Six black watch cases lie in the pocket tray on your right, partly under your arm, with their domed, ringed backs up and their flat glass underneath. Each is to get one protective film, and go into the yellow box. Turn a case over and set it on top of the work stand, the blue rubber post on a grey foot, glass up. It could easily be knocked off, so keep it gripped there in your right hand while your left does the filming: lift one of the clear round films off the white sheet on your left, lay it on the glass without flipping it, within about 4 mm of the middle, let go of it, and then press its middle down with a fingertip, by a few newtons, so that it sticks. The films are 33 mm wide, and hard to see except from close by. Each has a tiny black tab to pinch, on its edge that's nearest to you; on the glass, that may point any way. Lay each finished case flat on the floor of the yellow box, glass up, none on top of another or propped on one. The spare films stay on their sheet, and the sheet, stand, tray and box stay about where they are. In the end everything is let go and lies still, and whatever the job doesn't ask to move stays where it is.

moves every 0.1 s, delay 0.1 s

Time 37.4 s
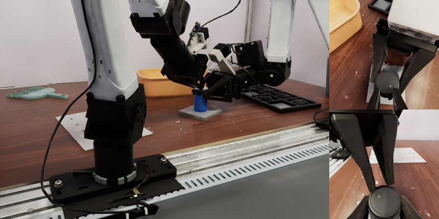C518 R526550438414516451451501587039 L526544438545568558580500439018

L500496500500500500500
L500494500501500499500
L501490502503500499500
L501490502503500498500
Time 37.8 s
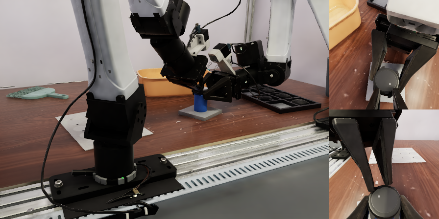C518 R526550438414516451451501587039 L526545437545569557579499439018

L501490502503500499500
L501490502503500499500
L501490502503500499500
L501490503503500499500
L501490503503500499500
L501491503503500499500
L501493502
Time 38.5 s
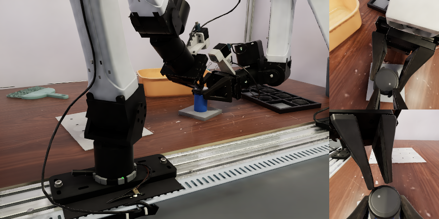C518 R526550438414516451451501587039 L526544437545568558579500439018

L501496502
L501497502
L501499502
L500499501
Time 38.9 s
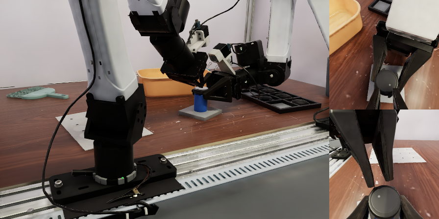C518 R526550438414516451451501587039 L526542437545567559579500439018

hold
hold
L505493506504500497500
L509485512508500495500
L513478517512500493494
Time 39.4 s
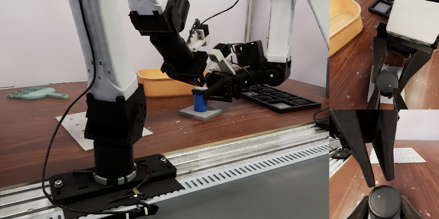C518 R526550438414516451451501587039 L527541438546566560579500439018

L515474519513499492494
L513486515508499494491
L509500510503499497492
L504512505498499499494
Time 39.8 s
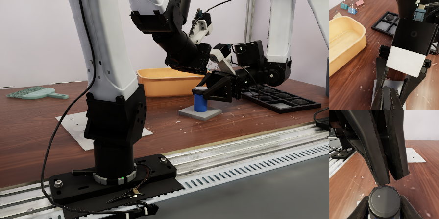C518 R526550438414516451451501587039 L530536443549556566579503439006

L502518502495499500500
L502519501495499501500
L501520500494499501500
L501515500495499501500
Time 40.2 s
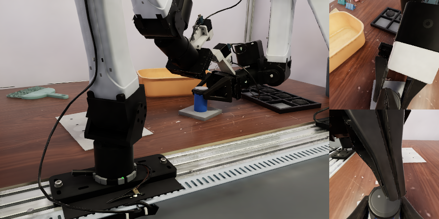C518 R526550438414516451451501587039 L530540443548559565579502439000

L501510500497499500500
L502506500
L501505500
L501505501
L502505500
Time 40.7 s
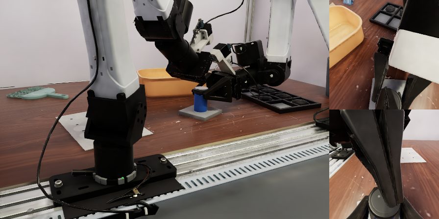C518 R526550438414516451451501587039 L530542443548561563579501439000

L501504500
L500504498498499500500
L499505497497499501500
L498507495496500501500
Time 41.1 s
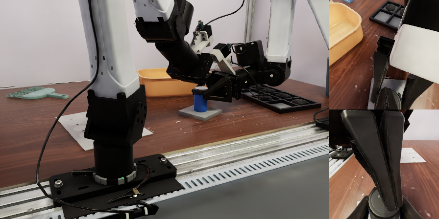C518 R526550438414516451451501587039 L530543443548561563580500439000

L497509494495500502500
L497512492494500503500
L496513491494500503500
L496511492495500503500
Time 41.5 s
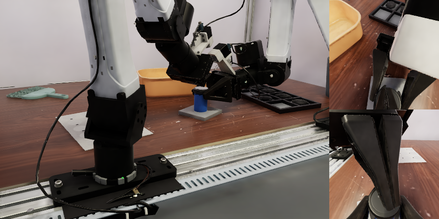C518 R526550438414516451451501587039 L530544443547563562580500440000

L497509494496500502500
L497508494496500502500
L498508494496500502500
L497508494496500502500
L497508494496500502500
L498507494496500502500
L498507494496500502500
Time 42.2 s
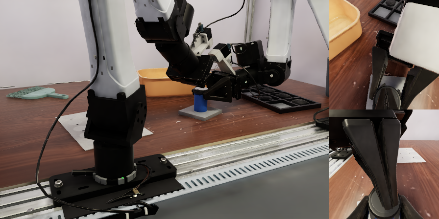C518 R526550438414516451451501587039 L530544442547564561580499440000

L498507495497500501500
L498507495497500501500
L498507495497500501500
L498507495
L498507495
L498506496
L498506496
L498505496
L498505496
L498505496
L498505496
L498505497
R501501500499500499504 L500499501502500499500
L503492506505500498500
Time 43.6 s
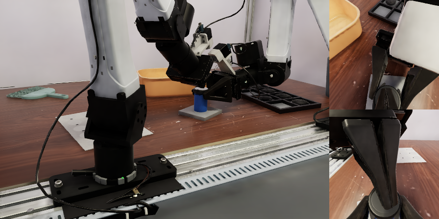C518 R526550438414516451451501587039 L530544442547564561580499440000

L505485510508500496500
L507479515511500495500
R501501499500500499528 L506480514510500495500
R501501500500500499528 L506480514510500496500
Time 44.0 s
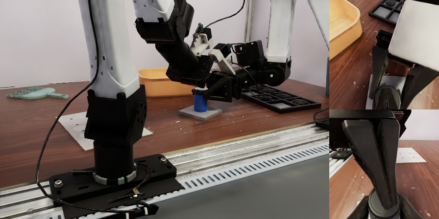C518 R527550438414516451451502587043 L530544442547563562580499440000

R500498500501500501518 L506480514509500496500
R498492501503500504500 L506481514509500496500
R498490501504500505500 L506481514509500496500
R498490501504500505500 L506481513509500496500
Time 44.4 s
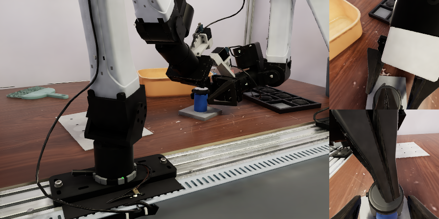C518 R527553438415519451451507587065 L530544442547563562580499440000

R510489508503500505500 L506481513509500496540
R523487515503500505500 L506481513509500496540
R534486520503500502500 L505482512508500497540
R539485520503500499500 L505483510507500497525
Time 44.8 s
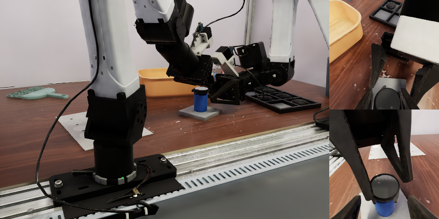C518 R530552440414518453453506588065 L530544443547562563580500440039

R534489511501497497500 L504486508506500497517
R532498505499499489500 L502488505502502500500
R531507501496503481500 L500491501498503504500
R530506502496506476500 L498494496494505507500
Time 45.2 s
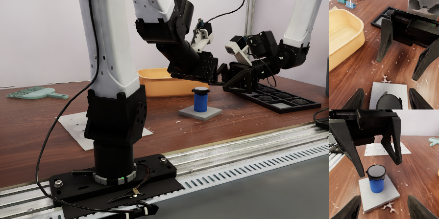C518 R540546449412523459458500591065 L531541445548558566580501440063

R530507505497509474500 L496498491490506510500
R532511506496511471500 L494503486487507512500
R534514505495512469500 L492505484485508513500
R534511505495513469500 L491507483485508513500
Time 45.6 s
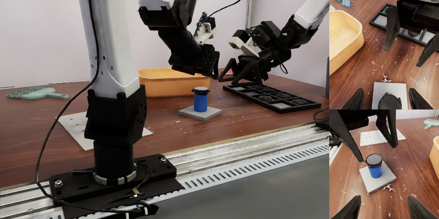C518 R548545453414541469468506595065 L531538445547565560577503437063

R533508506496513470500 L491509482485507512500
R533505507497513471494 L491516483487505510500
R534504508497513471494 L492520485488504508500
R534503508498513472488 L493521488490503506500
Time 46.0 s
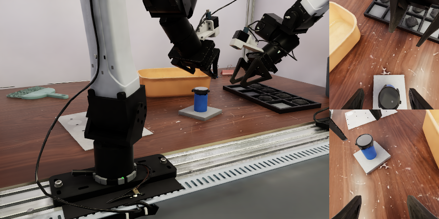C518 R556547457425563480484512598062 L530538443544574552574504433063

R534502508498514472488 L495519491491502505500
R535501508498514472492 L496516493492502504500
R535499509498515472500 L496515494493502503500
R535497510499515472500 L496516495493502503500
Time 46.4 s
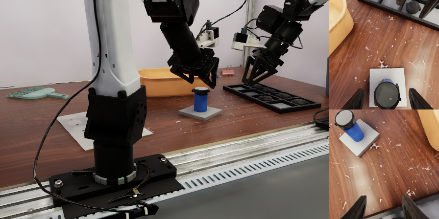C518 R564548461442581489500513599049 L530544441541579546573502432063

R535497509499516472500 L496516495493502503500
R535498509499516472500 L497512495494501503500
R535499508499516472500 L497507495496501502500
R529507504498515474500 L497502496497501501500
